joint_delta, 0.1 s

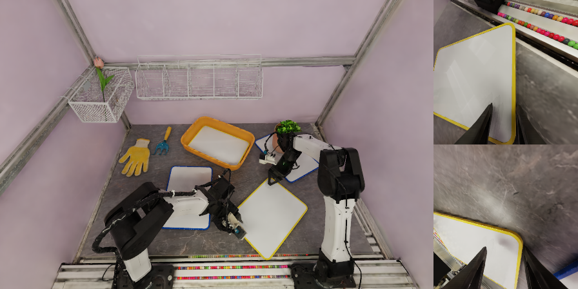R joints 5 129 96 -71 -20 -39, 362 -212 24, -26 31 -91, 61 -68 -41, 54. L joints -49 104 51 -14 32 89, 170 -25 27, -21 -60 -77, -63 69 -36, 36. Camera -45 56 793, 63 -1 -77, -1 -100 0

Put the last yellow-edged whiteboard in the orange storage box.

R514506485506499498499 L500497502522497501499
